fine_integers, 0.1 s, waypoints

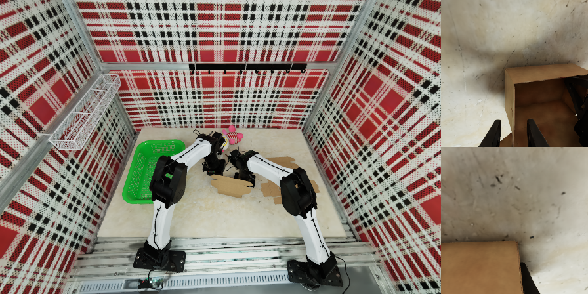R 343 -31 16, -2 -5 -100, -16 -99 5, 3. L 365 98 81, -7 -27 -96, -11 -95 28, 25. Camera -119 70 855, 66 3 -75, 7 -100 2
34270,-3141,1555,30829,-2508,-203,308,36535,9823,8083,28561,-1701,-721,2542

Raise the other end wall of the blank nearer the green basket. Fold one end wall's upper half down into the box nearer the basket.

34191,-3069,956,30823,-2332,-110,0,36700,9794,8160,28394,-2219,-612,2600
